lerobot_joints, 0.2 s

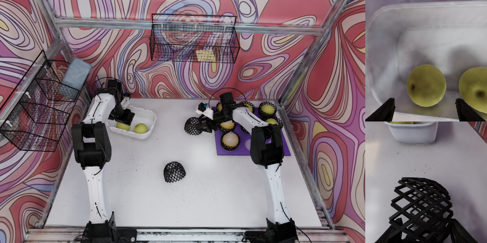R joints 14 145 119 -38 -49 -53, 518 -49 60, 11 79 -60, 99 -16 -4, 60. L joints 3 130 117 -61 -2 20, 504 340 92, 25 5 -97, -25 -96 -11, 80. Camera -121 54 886, 62 -2 -78, 1 -100 3
{"right_j1.pos": 13.7, "right_j2.pos": 144.7, "right_j3.pos": 118.9, "right_j4.pos": -37.8, "right_j5.pos": -49.2, "right_j6.pos": -53.5, "right_grip.pos": 63, "left_j1.pos": 3.4, "left_j2.pos": 130.4, "left_j3.pos": 116.6, "left_j4.pos": -61.3, "left_j5.pos": -1.7, "left_j6.pos": 19.8, "left_grip.pos": 84}

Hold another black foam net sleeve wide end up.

{"right_j1.pos": 13.8, "right_j2.pos": 144.9, "right_j3.pos": 119.3, "right_j4.pos": -37.9, "right_j5.pos": -49.2, "right_j6.pos": -53.3, "right_grip.pos": 61, "left_j1.pos": 3.4, "left_j2.pos": 130.4, "left_j3.pos": 116.6, "left_j4.pos": -61.3, "left_j5.pos": -1.7, "left_j6.pos": 19.8, "left_grip.pos": 84}
